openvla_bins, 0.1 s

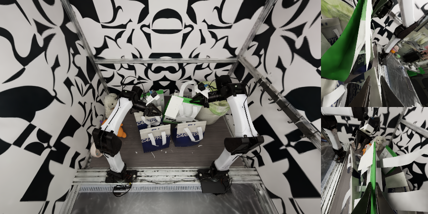R 186 -38 674, -88 16 45, 11 -84 53, 9. L -7 39 687, 92 37 15, 1 36 -93, 23. Camera 893, 1 -63 -78

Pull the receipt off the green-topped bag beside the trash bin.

128 128 128 128 128 128 0 128 128 128 128 128 128 59
